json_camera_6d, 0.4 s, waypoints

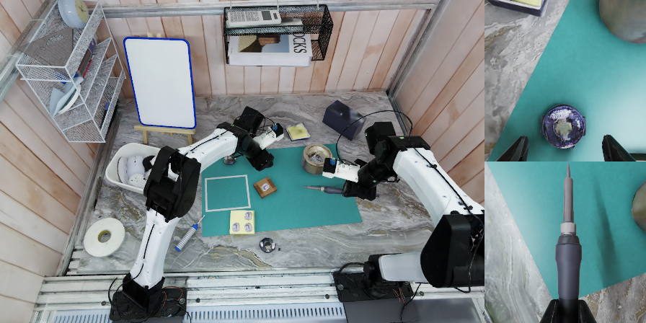R 300 84 838, -26 46 85, 31 -79 53, 15. L 76 -14 1003, 49 26 83, 50 70 -51, 63. Camera 871, -2 -56 -83
{"right": {"position": [0.300, 0.084, 0.838], "rotation": [-0.913, -0.404, -0.063, 0.313, -0.790, 0.527], "gripper": 0.015}, "left": {"position": [0.076, -0.014, 1.003], "rotation": [0.717, -0.664, -0.212, 0.499, 0.701, -0.510], "gripper": 0.063}}

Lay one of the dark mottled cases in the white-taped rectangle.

{"right": {"position": [0.299, 0.084, 0.838], "rotation": [-0.912, -0.404, -0.064, 0.313, -0.790, 0.528], "gripper": 0.000}, "left": {"position": [0.079, -0.022, 1.000], "rotation": [0.707, -0.665, -0.240, 0.497, 0.709, -0.500], "gripper": 0.064}}
